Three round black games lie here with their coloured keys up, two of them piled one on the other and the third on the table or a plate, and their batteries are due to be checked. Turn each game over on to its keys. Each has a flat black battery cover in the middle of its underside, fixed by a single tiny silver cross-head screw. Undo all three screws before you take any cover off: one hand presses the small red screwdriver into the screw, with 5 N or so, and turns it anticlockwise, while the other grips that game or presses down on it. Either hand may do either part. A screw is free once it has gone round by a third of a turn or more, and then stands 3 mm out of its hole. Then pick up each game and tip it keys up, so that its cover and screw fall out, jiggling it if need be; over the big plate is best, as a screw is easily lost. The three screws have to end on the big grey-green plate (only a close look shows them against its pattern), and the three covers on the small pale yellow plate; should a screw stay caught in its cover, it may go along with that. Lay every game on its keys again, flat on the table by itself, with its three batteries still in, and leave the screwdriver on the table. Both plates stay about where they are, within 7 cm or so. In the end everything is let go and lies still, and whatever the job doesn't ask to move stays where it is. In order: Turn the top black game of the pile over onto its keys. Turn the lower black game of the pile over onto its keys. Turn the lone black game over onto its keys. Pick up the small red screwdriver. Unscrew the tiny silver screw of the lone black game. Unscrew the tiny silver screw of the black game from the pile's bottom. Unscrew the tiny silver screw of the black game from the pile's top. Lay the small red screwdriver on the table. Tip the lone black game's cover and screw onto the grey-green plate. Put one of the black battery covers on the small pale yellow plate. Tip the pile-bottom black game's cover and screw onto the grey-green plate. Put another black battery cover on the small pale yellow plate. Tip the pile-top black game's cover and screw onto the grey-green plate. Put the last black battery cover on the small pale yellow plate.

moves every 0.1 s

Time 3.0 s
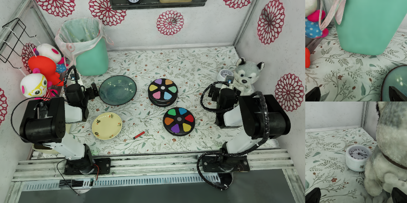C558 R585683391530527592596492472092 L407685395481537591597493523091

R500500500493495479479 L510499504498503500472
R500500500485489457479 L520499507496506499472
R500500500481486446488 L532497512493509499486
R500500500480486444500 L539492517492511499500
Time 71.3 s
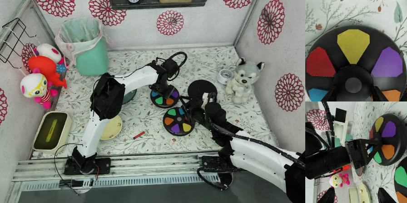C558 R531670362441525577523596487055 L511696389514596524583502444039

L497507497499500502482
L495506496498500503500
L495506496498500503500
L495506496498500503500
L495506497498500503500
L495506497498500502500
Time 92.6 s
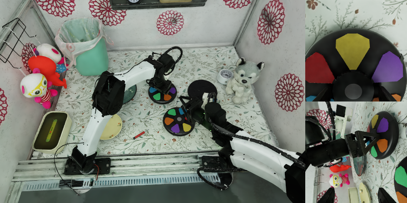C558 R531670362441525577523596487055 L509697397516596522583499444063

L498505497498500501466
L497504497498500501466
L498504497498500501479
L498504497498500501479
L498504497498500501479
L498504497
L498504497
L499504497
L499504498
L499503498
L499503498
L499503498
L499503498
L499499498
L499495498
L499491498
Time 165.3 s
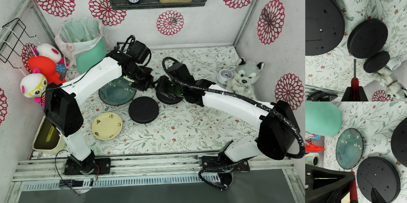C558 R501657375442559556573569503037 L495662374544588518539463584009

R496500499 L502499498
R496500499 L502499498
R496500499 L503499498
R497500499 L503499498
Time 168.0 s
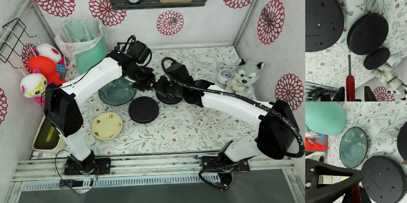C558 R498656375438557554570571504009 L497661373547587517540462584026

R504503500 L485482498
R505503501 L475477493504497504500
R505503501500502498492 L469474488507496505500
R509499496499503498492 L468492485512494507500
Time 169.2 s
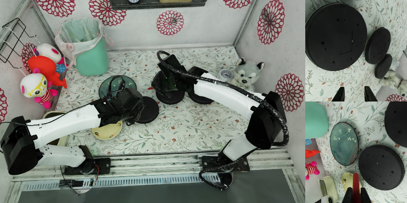C558 R498658376449574544570565472009 L483677351539574555537433564026

R499512496476518494492 L483516506529482492500
R499512496476518493492 L483512506527482490500
R500512495477519492492 L484509506526483488500
R502513494477520491492 L485505508523484488500
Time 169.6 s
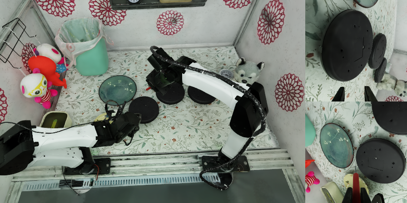C558 R495661378458584535566554449009 L479688346539559571529419551027

R503514492478520490492 L487504509520485488500
R503514492478520489492 L490502512515486490500
R504514492479521488492 L492504512511488493500
R505514491479521487492 L493501513508490495500
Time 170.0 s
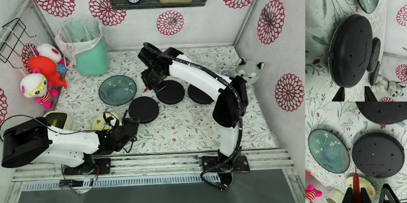C558 R492664380469592525558539429009 L478693346538548579520412543027

R506515490479521486492 L493501511506491496500
R507518488481518485492 L492499510505492498500
R508519486484515485492 L491499509504493500500
R510518484486511486492 L490500508503494501500
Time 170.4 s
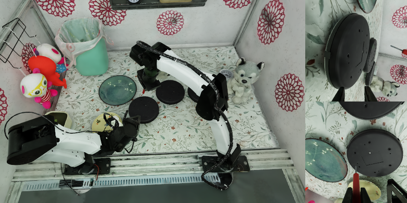C558 R490669381480597515549523416009 L479692347540544581514410541027

R510514485490508488492 L489502507503494503500
R510511487492505490492 L489503507503494504500
R509511488494503491492 L489503507502494504500
R507511490495502491492 L490503506502495504500
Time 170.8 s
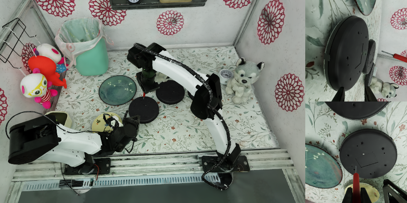C558 R490672379485598510547516413009 L478692347538543582514410540027

R506512491495501492492 L493502503501496503500
R506510492496501492492 L494502502501497502500
R507507492496501493492 L496502501
R508504493497501494492 L498502500
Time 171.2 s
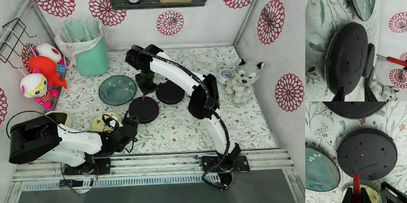C558 R489674379487599509548514413009 L477693348534542584514409540027

R508503493497502494492
R508503493497502494492
R508503493497502494492
R507503493498501495492
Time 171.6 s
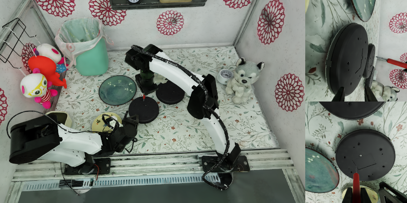C558 R490674378489599507548512413009 L477693348534542584514409540027

R506503495498501496492
R504502497
R503501499
hold
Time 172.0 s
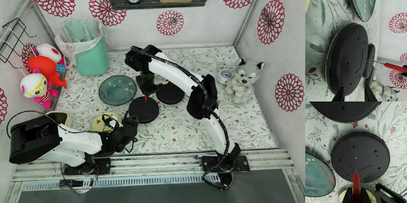C558 R491675377493600506547509412009 L477693348534542584514409540027

hold
hold
hold
hold
R498505502 L504500506500500500473
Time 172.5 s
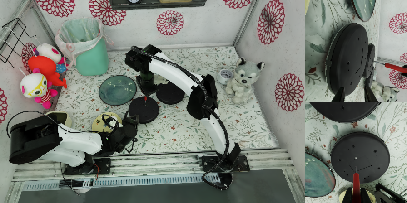C558 R491675377493600506547509412009 L477693348534542584514409540018

R497510503 L507500511500500499473
R497515503500499500492 L514499521501500496490
R497519503499499499492 L523492529503502492500
R497519503 L529488531505503491500
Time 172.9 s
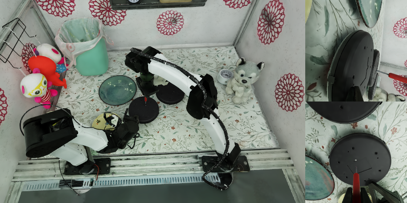C558 R491678377493600505547508412009 L477697354530545584514411542000

R497516503 L530484528507505490500
R498511502 L526482519507506491500
R499507501 L517487512504505495500
R499505501 L511493507502505498500
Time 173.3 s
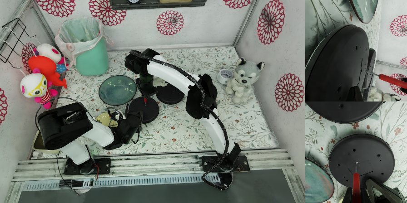C558 R490680377494600505547507412009 L481697359533541585511409540000

R500505500 L507499504500504501500
R500503500 L504503501499503503500
R500503500 L503504500499503504500
L503503500499502504500
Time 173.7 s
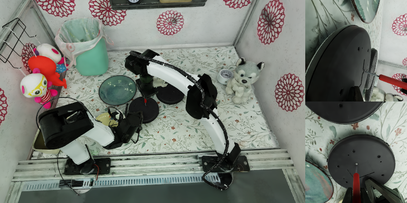C558 R490681377494600505547507412009 L481698359533543584513410541000

L502504500498502504500
L502505500498502505500
L501507499498502505500
L500508498497502506500
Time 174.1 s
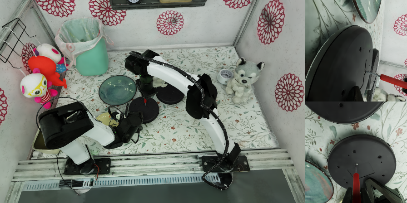C558 R490682378494600505548507412009 L481698359533544584515410542000

L499508498497502505500
L499508498498502505500
L499508498498502505500
L499508498498502505500
L499508498498502505500
L499508498498502505500
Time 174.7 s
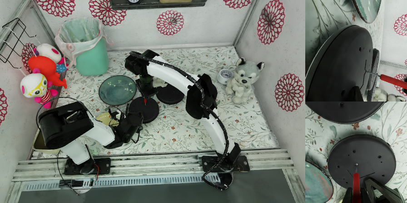C558 R490682378494600505548507413009 L481698359532544584515410542000

L499508498498502505500
L499507498498502504500
L499507498498502504500
L498506498498502503500
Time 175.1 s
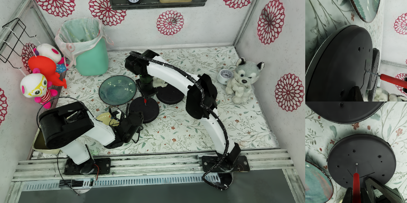C558 R490682378494600505548507413009 L482698359532544584517410541000

L498506498497501502500
L498506498498501502500
L497506498498501502500
L497506497
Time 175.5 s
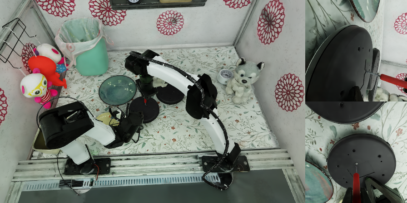C558 R490682378494600505548507413009 L482698360532544584517410541000

L497506497
R500501500 L497506497
R500503500499500499492 L497506497
R500505500 L497506497
R499505500 L497506497
R499505501 L497506497
R499505501 L497506497
R500505500 L497506497
R500505500 L497506497
R500505500 L497506497
R500505500 L497506497
R500505500 L497506497
R500505500 L497506497
R500505500 L497506497
R500501500 L497506497
R499496501 L497506497
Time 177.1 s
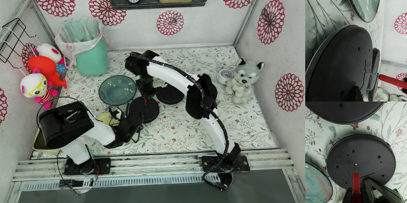C558 R490682377494600505548507413009 L482698360532544584518410541000

R499491501 L497506497
R497485502 L497506497
R500487500 L497506497
R502491498497500497492 L497506497
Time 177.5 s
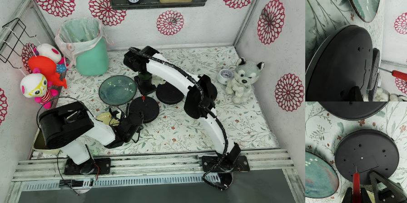C558 R488677379491599507548510413009 L482698360532544584518410541000

R505498496497500496492 L497506497
R504502496497500496492 L497506497
R506505497497500497492 L497506497
R506506498498500497492 L497506497
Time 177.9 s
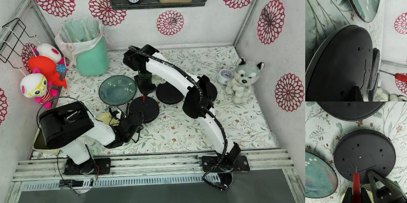C558 R489676379493600506548509413009 L482698360532544584518410541000

R505506499498500498492 L497506497
R503504499 L497506497
L497506497
L497506497
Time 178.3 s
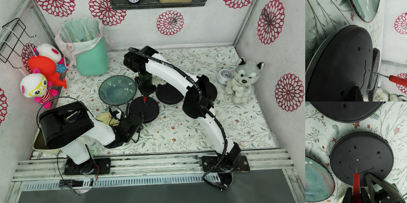C558 R490678378495600504548506413009 L482698360532544584518410541000

L497506497
L497506497
L497506497
L497506497
R501500500 L497506497
R502501500 L497506497
R504502500501500501492 L497506497
R505503501 L497506497
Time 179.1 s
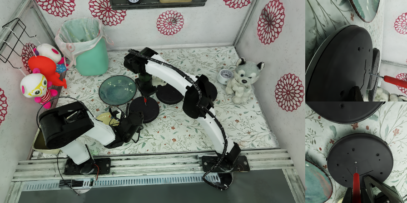C558 R490680378496600503549505413009 L482698360532544584518410541000

R503499502503500503492 L497506497
R500494504504501505492 L497506497
R499494504503501504492 L497506497
R499493505503501503492 L497506497
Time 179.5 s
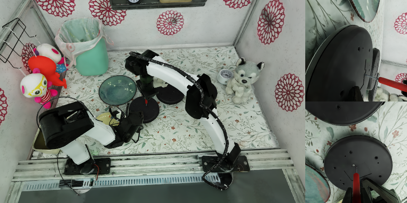C558 R491682377496600503549505413009 L482698360532544584518410541000

R500493504502501503492 L497506497
R500493504502501502492 L497506497
R500493504502501502492 L497506497
R501493503 L497506497
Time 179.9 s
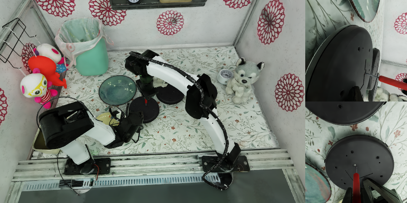C558 R491682377495600504549506413009 L482698360532544583518410541000

R501494503 L497506497
R501494502 L497506497
R501495500 L497506497
R501497499 L497506497
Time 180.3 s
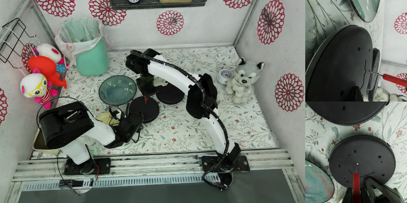C558 R491680378493600505548508413009 L482698360532544583518410541000

L497506497
L497506497
L497506497
L497506497
L497506497
L497506497
R500503500 L497506497
R500504500 L497506497
R499505500499500499492 L497506497
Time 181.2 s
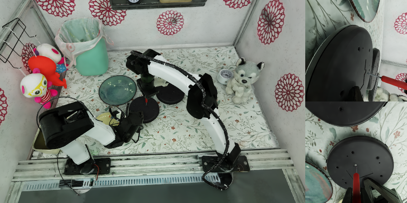C558 R491681378494600504548507413009 L482698360532544583518410541000

R499504500 L497506497
R498505501 L497506497
R498507502499500499492 L497506497
R498507501 L497506497
R498506501 L497506497
R498506501 L497506497
R498506501 L497506497
R498507501 L497506497
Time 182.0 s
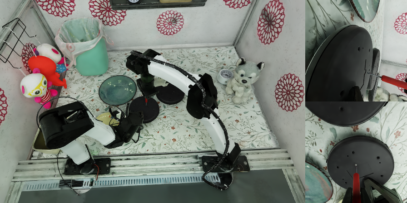C558 R491681378494600505548507413009 L482698360532544583518410541000

R498507501 L497506497
R499508500 L497506497
R500507499 L497506497
R501504498 L497506497
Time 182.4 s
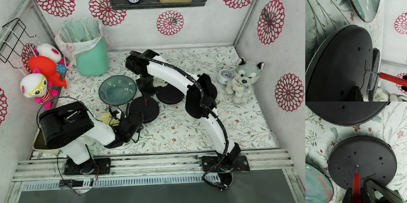C558 R491682379494600505548507413009 L482698360532544583518410541000

R501502498 L497506497
R501502498 L497506497
R502502498 L497506497
R502502499 L497506497
R502502498 L497506497
R501502498 L497506497
R501502498 L497506497
R502502499 L497506497
R502502499 L497506497
R502502499 L497506497
R501502498 L497506497
R501502498 L497506497
R501502499 L497506497
R502502499 L497506497
R502502499 L497506497
R501502499 L497506497
R501495499 L497506497
R500489500 L497506497
R499484500 L497506497
R499480500 L497506497
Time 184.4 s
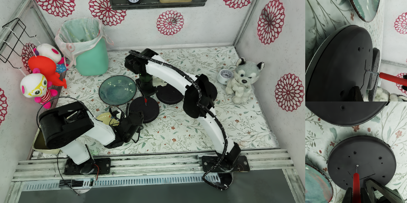C558 R491682378497600502549504413009 L482698360533544583518410541000

R500481500 L497506497
R498483502502500503492 L497506497
R497488502503500504492 L497506497
R495490503504500505492 L497506497
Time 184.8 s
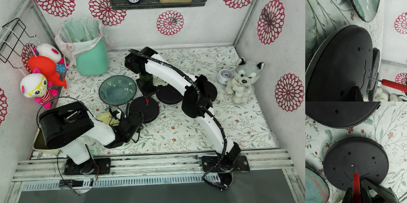C558 R492681377500600499548499413009 L482698360533544583518410541000

R494490504504500505492 L497506497
R491485506506500507492 L497506497
R491484507506500507492 L497506497
R491484507506500507492 L497506497
R491484507506500507492 L497506497
R491484507506500507492 L497506497
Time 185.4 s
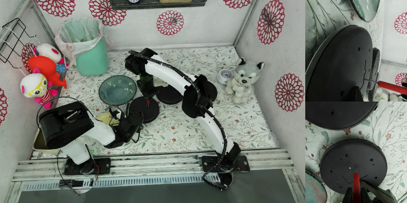C558 R493682377500600499548499413009 L482698360533544583518410541000

R492485507506500507492 L497506497
R493485506505500506492 L497506497
R496487503504500504492 L497506497
R497491502502500502492 L497506497
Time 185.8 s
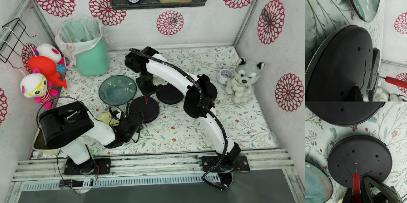C558 R491679378496600503548505413009 L482698360533545583518410541000

R498496501 L497506497
R499498501 L497506497
R501502499 L497506497
R502503499 L497506497
